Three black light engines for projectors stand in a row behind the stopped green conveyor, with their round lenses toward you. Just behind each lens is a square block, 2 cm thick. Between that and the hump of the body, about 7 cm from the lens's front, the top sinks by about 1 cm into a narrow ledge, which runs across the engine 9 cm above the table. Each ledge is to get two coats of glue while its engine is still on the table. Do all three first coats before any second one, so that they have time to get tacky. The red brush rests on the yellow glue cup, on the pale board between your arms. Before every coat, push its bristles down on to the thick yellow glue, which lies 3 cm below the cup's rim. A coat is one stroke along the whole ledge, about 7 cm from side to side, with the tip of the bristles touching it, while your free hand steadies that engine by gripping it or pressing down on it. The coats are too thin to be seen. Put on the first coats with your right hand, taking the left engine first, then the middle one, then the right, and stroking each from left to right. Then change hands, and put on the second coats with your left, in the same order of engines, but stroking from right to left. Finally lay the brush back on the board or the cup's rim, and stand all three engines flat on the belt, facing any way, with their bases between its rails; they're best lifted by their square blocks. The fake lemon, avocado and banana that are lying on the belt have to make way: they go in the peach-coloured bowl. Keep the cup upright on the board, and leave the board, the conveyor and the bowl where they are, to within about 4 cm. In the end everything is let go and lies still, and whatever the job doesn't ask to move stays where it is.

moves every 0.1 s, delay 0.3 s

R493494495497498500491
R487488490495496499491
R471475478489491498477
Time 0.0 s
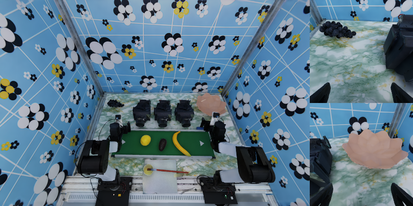C551 R599703379516533593599499484093 L440714379499544590600497503093

R456466470484486497482
R444473458477482495478
R440492447469481493487
R440523438463482491491
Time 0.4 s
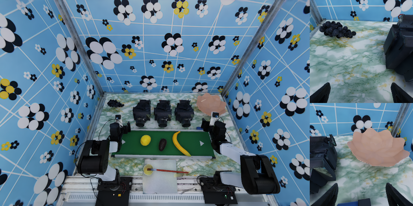C551 R592695375508537592600498492067 L440714379499544590600497503093

R443538433461484490500
R448543432464486490500
R451538435467488490500
R453533441471489491500
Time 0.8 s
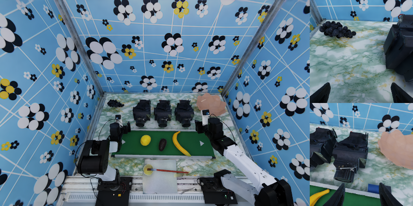C551 R567689361487558580598494520053 L440714379499544590600497503093

R455529445473490491500
R466528455477492493500
R475529465480493494500
R489527477484496496500
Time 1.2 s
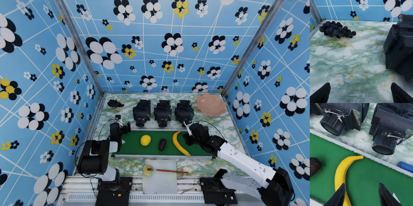C551 R547699342479581555591495542053 L440714379499544590600497503093

R495523485488497497500
R498513491493498499500
R500507494496499499500
R501504496497500499500
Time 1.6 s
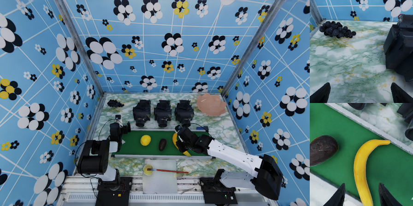C551 R540708335480590540587498549052 L440714379499544590600497503093

R502504496
R502504497
R502504497
R502503497
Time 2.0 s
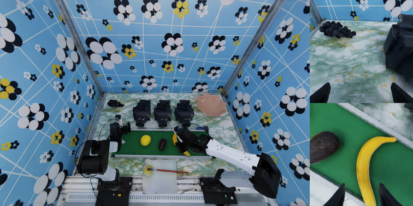C551 R540708334479590538587500549052 L440714379499544590600497503093

R502502497
R502501498
R501501498
hold
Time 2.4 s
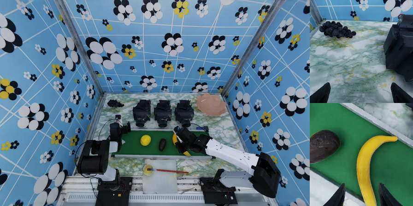C551 R540709334480591537587499550052 L440714379499544590600497503093

hold
hold
hold
R498507503
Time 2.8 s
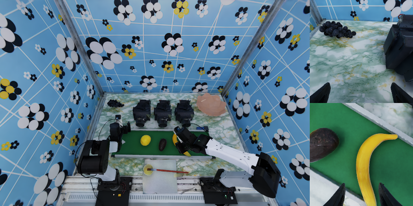C551 R540709333480591536587499549052 L440714379499544590600497503093

R496514506500499500500
R493523510
R492529514
R492529515502498502500
R491526516503498503500
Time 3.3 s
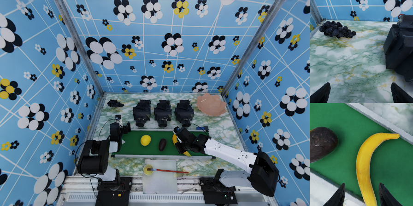C551 R539713334481592534587499549052 L440714379499544590600497503093

R491519515504498503500
R492514514504498503500
R495508510503498503500
R498504508503499502500
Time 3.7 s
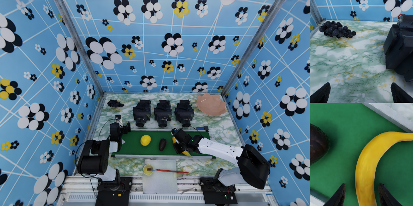C551 R538722336482593533587499549052 L440714379499544590600497503093

R499502505502499501500
R500502503
R501502503
R501502503
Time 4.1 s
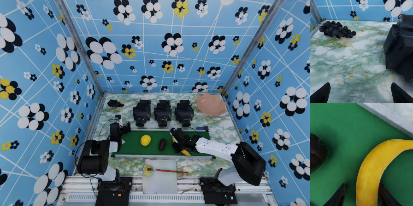C551 R536724338480592535587500550052 L440714379499544590600497503093

R501502502
R502502501
R502501500
R501501500
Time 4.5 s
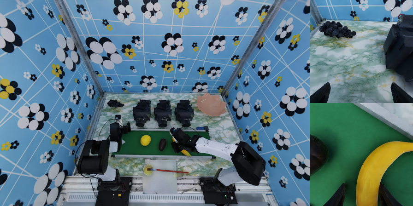C551 R536724339479591535587500550052 L440714379499544590600497503093

hold
R500500500500500500460
R500500500500500500460
R501500500500500500466
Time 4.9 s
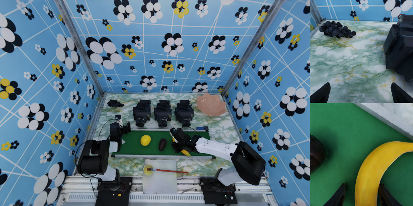C551 R536724339480591535586500551052 L440714379499544590600497503093

R501500500500500500477
R501500500500500500477
R501500500500500500477
R501491500501499499490
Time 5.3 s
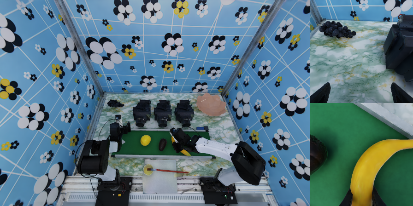C551 R536724339479591535586500551023 L440714379499544590600497503093

R501482500502498499490
R502460501505496497490
R503438502509495496490
R513423514513492495490
R526423520515490493490
R547445529514490490490
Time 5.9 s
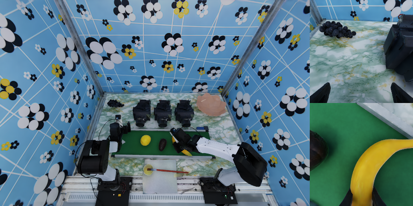C551 R537718339480591537585497553023 L440714379499544590600497503093

R562464536513490488490
R566479541512488488490
R560485542512485490490
R553487545512482492490
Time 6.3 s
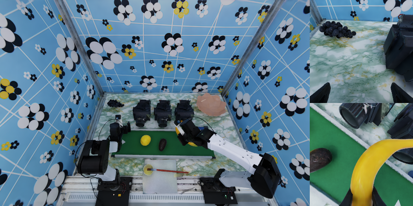C551 R548698349481585550582485556023 L440714379499544590600497503093

R547487549514481493490
R542486556515480494490
R538485562516480495490
R534479570518480495490
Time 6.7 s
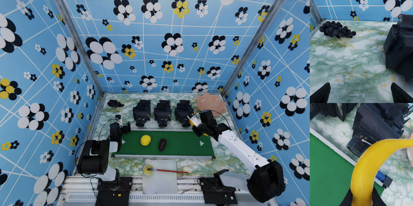C551 R572697363488583555577472558023 L440714379499544590600497503093

R532475574520481495490
R529475576520481495490
R529477577520482495490
R528478578519483495490
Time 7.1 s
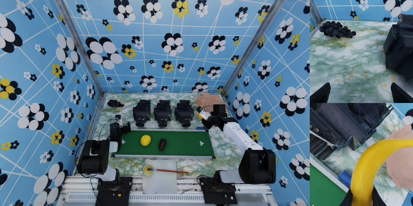C551 R589699381487579560567463564023 L440714379499544590600497503093

R527479578519484495490
R524486575517485496490
R521493570515486496490
R512511554508488499490
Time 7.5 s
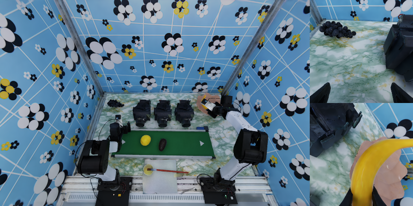C551 R602698404483571568557451566023 L440714379499544590600497503093

R504525541503490500490
R496536525498492502490
R492540518496494503490
R491534512496495504490
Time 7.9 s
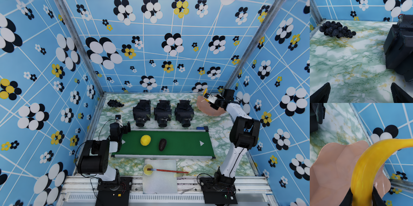C551 R610704422479568571549445567023 L440714379499544590600497503093

R491527511497496504490
R492515510499497503490
R493506509500497503490
R494498508502498503526
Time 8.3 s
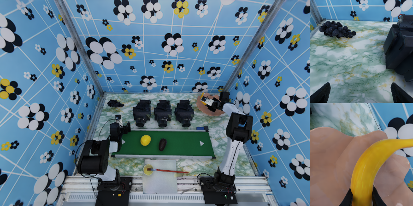C551 R610721425476573564548452573023 L440714379499544590600497503093

R494493507502498503526
R493492506502498503521
R492496503500498503500
R492496502500498503500
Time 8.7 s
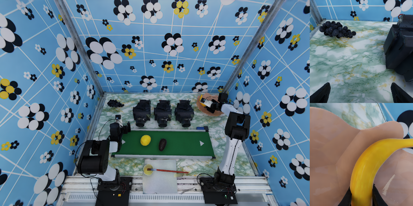C551 R611724426476573564548452573047 L440714379499544590600497503093

R492496502500498503500
R493496502500498503500
R494497502
R495499501
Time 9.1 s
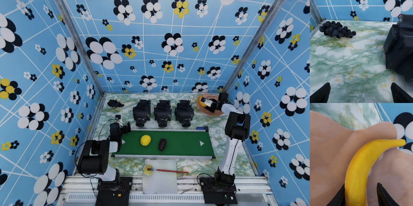C551 R611723426475573564548452574047 L440714379499544590600497503093

R496501500
R497501500
hold
hold
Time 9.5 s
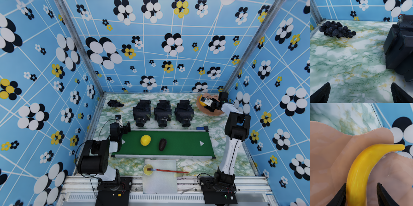C551 R610722427473572564547452574047 L440714379499544590600497503093

hold
hold
R500491495501500499500
R499483491502500499500
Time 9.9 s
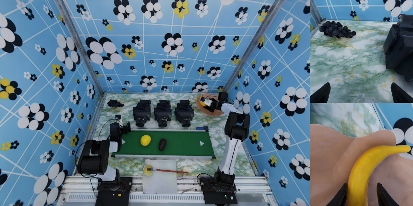C551 R609723427472572563548453574047 L440714379499544590600497503093

R496462479505500499500
R493439470508500498500
R488423458509498497505
R485413454511496496505
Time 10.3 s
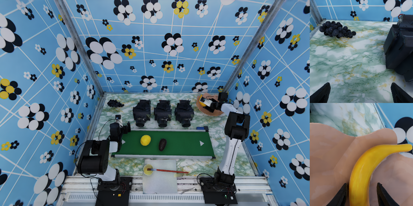C551 R608723425472573563548454575047 L440714379499544590600497503093

R478431441506491496514
R471454429500487495512
R467477420493483495518
R464487415490481495513
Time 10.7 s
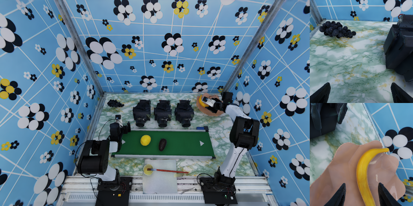C551 R604700411472568568546447572056 L440714379499544590600497503093

R460490416489480495517
R456490416489479495511
R445494423488479495512
R438499429487479494507
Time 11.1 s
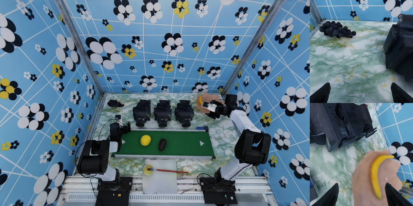C551 R594693388465574558532451581079 L440714379499544590600497503093

R431507442487480494500
R431512453486482493500
R432515464487485492500
R433514472487488492500
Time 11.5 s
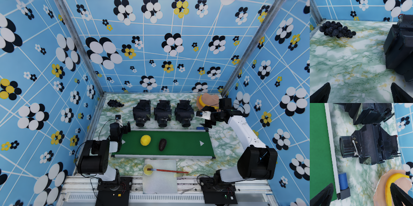C551 R571689369455579541509458590091 L440714379499544590600497503093

R433513480489490491500
R433512483489490492500
R434511483490490492500
R434511483490490492500
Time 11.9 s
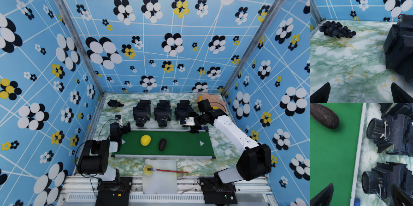C551 R544692359452585520486470594091 L440714379499544590600497503093

R434511482490490491500
R434511481490489491500
R437511481490489491500
R441511481490489491500
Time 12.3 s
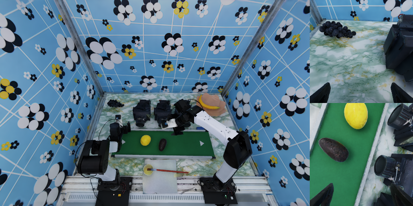C551 R517695354454589503469480593091 L440714379499544590600497503093

R457516482490490491500
R470522483489490491500
R492524485490493492500
R503522489492494494500
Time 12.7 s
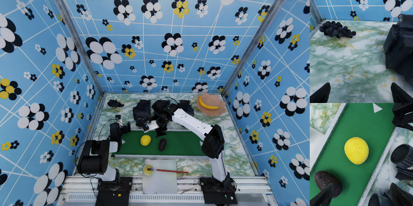C551 R491698351458590491455487588091 L440714379499544590600497503093

R511514490494495495500
R509506492496496497500
R508505494497497497500
R508505496498497498500
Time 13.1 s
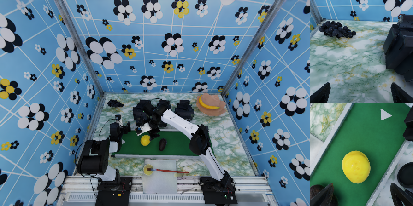C551 R487704349463591483451496587091 L440714379499544590600497503093

R507504496498497498500
R507504496498497498500
R507504497498498498500
R505504498
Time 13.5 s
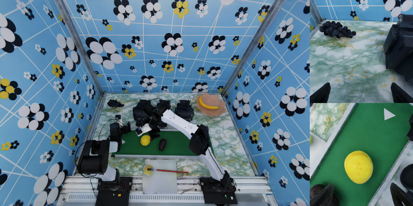C551 R487704348463591482450497586091 L440714379499544590600497503093

R504503499
R503503499
R502503500
hold
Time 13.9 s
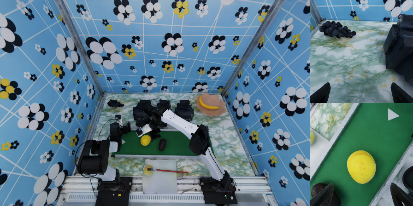C551 R488705347465591480448498585091 L440714379499544590600497503093

hold
hold
hold
R497507500500498500500
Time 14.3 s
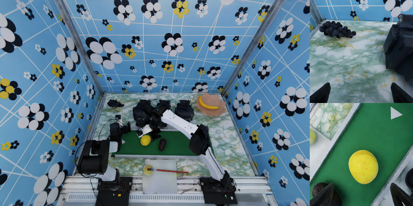C551 R488706347466592479447500585091 L440714379499544590600497503093

R494515499500496500500
R491524499500495500500
R488528499501494501500
R486528497501495501500
R484525495502496502500
R484519494502497503500
R486514494502498503500
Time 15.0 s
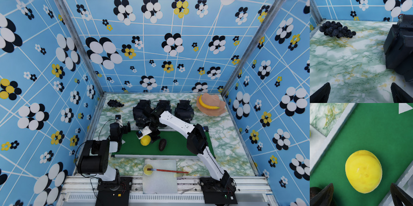C551 R487715347468592476444503583091 L440714379499544590600497503093

R489506498502499503500
R491502500502499502500
R493500500
R494499499
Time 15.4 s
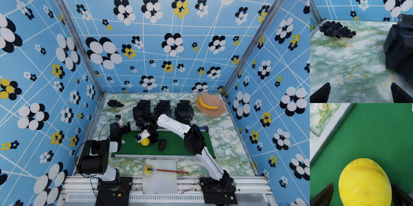C551 R485721345469592476442502582091 L440714379499544590600497503093

R493497499
R493496500502499502500
R494496500
R495496501
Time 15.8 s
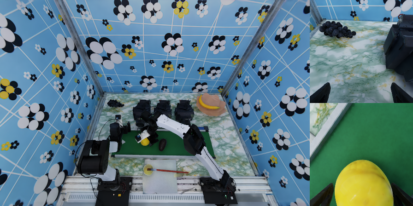C551 R485722345469592475442502582091 L440714379499544590600497503093

R497497501
R499498502
R500499501
hold
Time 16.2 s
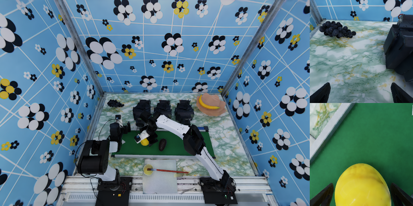C551 R483721345468592476441500581091 L440714379499544590600497503093

hold
R500500500500500500460
R500500500500500500460
R500500501500500500460
R500500501500500500460
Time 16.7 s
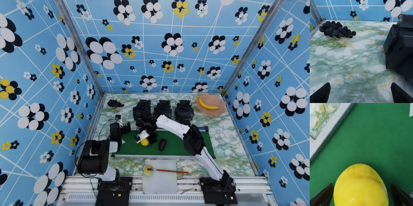C551 R483721345467592476441500581072 L440714379499544590600497503093

R500500501500500500460
R500500500500501500460
R500501500500501500460
hold
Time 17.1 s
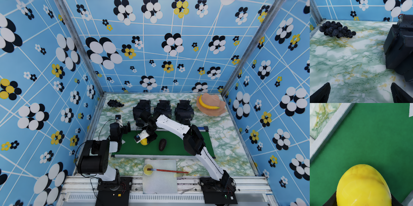C551 R483721345467591477441500581054 L440714379499544590600497503093

hold
hold
R502501499
R502492499500502500490
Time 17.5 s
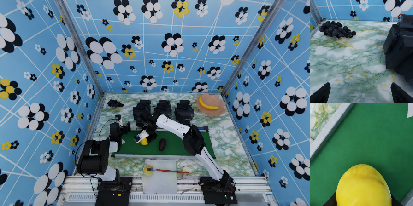C551 R483721345467591477441499581054 L440714379499544590600497503093

R502481499501504500490
R505457500503510501490
R509434502505515503490
R528421508508521505490
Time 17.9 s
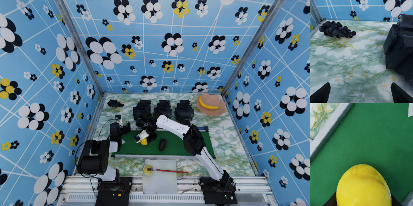C551 R483721345467591477442500582054 L440714379499544590600497503093

R545419514510524506490
R565441522510526506490
R573463534510526506490
R578482539510525505490
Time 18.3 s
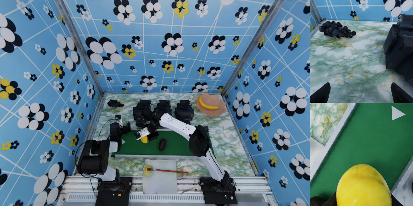C551 R489705343463591484455497589054 L440714379499544590600497503093

R575488539511523505490
R572487536512521506490
R572483535514519507490
R573481535514519507490
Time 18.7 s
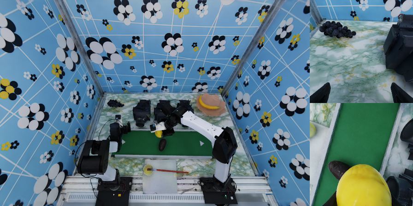C551 R516699351459591499480492598054 L440714379499544590600497503093

R574482535514518506490
R573484533514516506490
R572485531513515505490
R570485534513514505490
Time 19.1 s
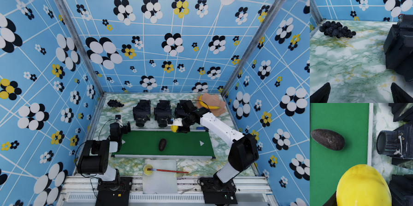C551 R542697359457589517506485599054 L440714379499544590600497503093

R568484538513514505490
R565486544513514505490
R563487548512515505490
R559489558512515505490
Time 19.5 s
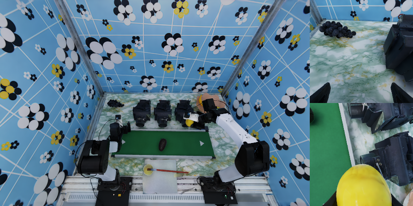C551 R567695369460586532529478593054 L440714379499544590600497503093

R557487566513515504490
R553486572514516504490
R550485575513517504490
R548485578513518504490
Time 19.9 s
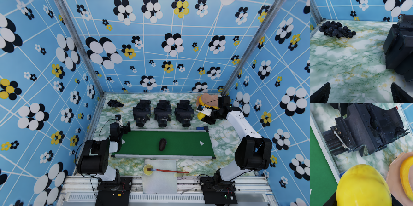C551 R589696383465582545547474584054 L440714379499544590600497503093

R549485579512519505490
R550486578512520504490
R552486577511521504490
R548497570509520503490
